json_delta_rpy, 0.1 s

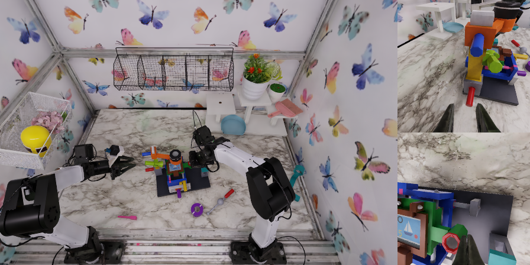R 340 -64 102, 26 37 -89, 28 -91 -30, 0. L 318 212 132, 40 -85 -34, -90 -43 0, 29. Camera -125 -75 881, 63 -1 -77, 0 -100 1

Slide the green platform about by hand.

{"right": {"position": {"x": -1.0, "y": -1.5, "z": 0.6}, "rotation": {"roll": -0.2, "pitch": 0.3, "yaw": 0.1}}}
